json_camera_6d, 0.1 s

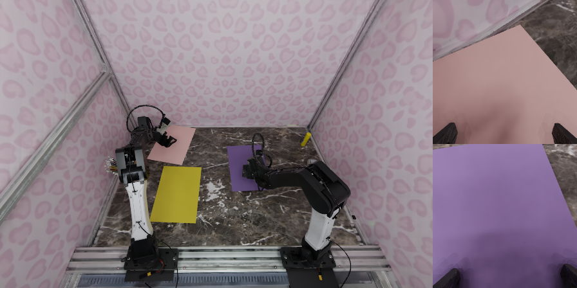R 207 138 977, 5 -8 100, 100 9 -4, 88. L -278 -43 1077, 51 -3 86, 75 50 -43, 87. Camera 847, 1 -65 -76
{"right": {"position": [0.207, 0.138, 0.977], "rotation": [0.083, -0.993, -0.084, 0.995, 0.087, -0.043], "gripper": 0.088}, "left": {"position": [-0.278, -0.043, 1.077], "rotation": [0.416, -0.865, -0.280, 0.753, 0.500, -0.428], "gripper": 0.087}}

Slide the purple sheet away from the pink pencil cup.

{"right": {"position": [0.234, 0.184, 0.969], "rotation": [0.069, -0.996, 0.047, 0.995, 0.065, -0.079], "gripper": 0.088}, "left": {"position": [-0.278, -0.043, 1.077], "rotation": [0.415, -0.866, -0.279, 0.753, 0.499, -0.429], "gripper": 0.089}}
